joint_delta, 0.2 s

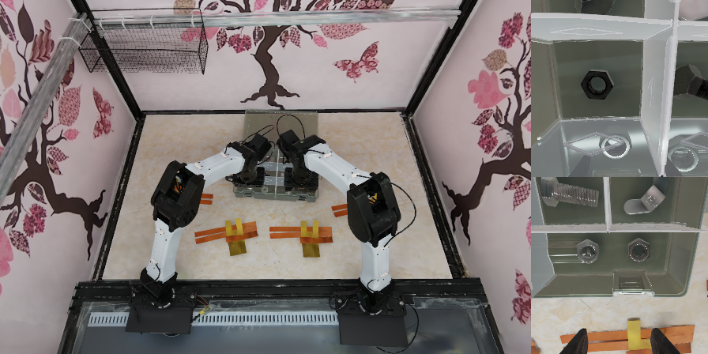R joints 33 114 92 -66 3 36, 329 -102 103, 7 -2 -100, -6 -100 1, 43. L joints -34 123 93 -49 -5 -30, 385 64 41, 21 -2 -98, -5 -100 1, 44. Camera -180 -25 995, 53 3 -85, 3 -100 -2

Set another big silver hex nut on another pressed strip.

R500500500500500500501 L506524497506498507501
